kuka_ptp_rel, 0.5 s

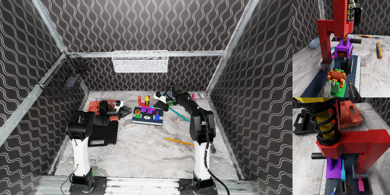R joints 10 126 105 -43 -57 -59, 464 -78 154, 8 87 -49, 99 -10 -3, 5. L joints -5 128 64 54 75 10, 446 109 119, 18 -98 -6, -98 -18 1, 28. Camera -82 -44 870, 66 4 -75, 3 -100 -3

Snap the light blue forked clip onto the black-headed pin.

R: PTP_REL {A1 0.62, A2 0.05, A3 -0.18, A4 0.87, A5 0.47, A6 0.97}
R: GRIP(0.0)
